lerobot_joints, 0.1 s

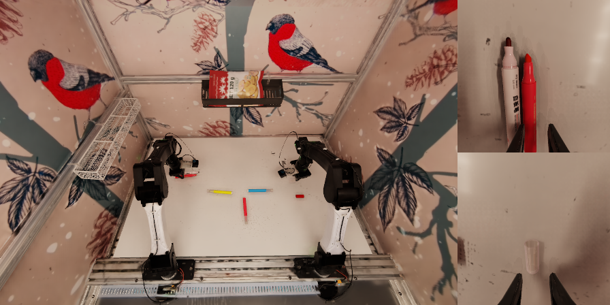R joints 1 122 94 -61 0 -103, 410 -297 37, 2 -1 -100, 97 25 2, 28. L joints 5 129 105 -65 11 89, 435 315 31, 0 -17 -99, -99 -10 2, 23. Camera -118 64 881, 64 0 -77, -1 -100 0
{"right_j1.pos": 1.1, "right_j2.pos": 121.5, "right_j3.pos": 94.3, "right_j4.pos": -60.6, "right_j5.pos": 0.3, "right_j6.pos": -103.3, "right_grip.pos": 31, "left_j1.pos": 5.4, "left_j2.pos": 129.4, "left_j3.pos": 104.6, "left_j4.pos": -64.7, "left_j5.pos": 10.5, "left_j6.pos": 89.4, "left_grip.pos": 25}

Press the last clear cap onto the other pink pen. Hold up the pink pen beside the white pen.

{"right_j1.pos": 1.4, "right_j2.pos": 122.5, "right_j3.pos": 91.2, "right_j4.pos": -57.8, "right_j5.pos": 0.3, "right_j6.pos": -103.6, "right_grip.pos": 30, "left_j1.pos": 5.4, "left_j2.pos": 129.8, "left_j3.pos": 102.0, "left_j4.pos": -61.4, "left_j5.pos": 10.5, "left_j6.pos": 89.5, "left_grip.pos": 25}
